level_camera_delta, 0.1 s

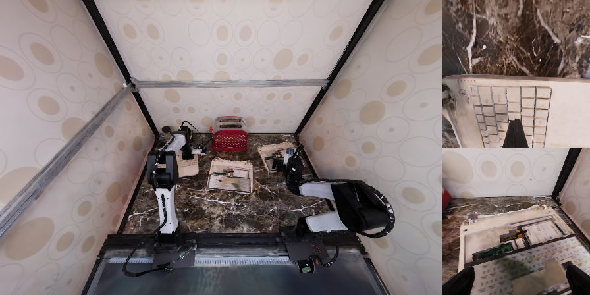R 385 688 477, 18 37 91, 98 -9 -16, 95. L -203 738 523, 3 99 14, 15 13 -98, 0. Camera 799, 0 77 64, 100 0 0

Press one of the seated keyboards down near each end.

R500500500500500500500 L510500507504497495500
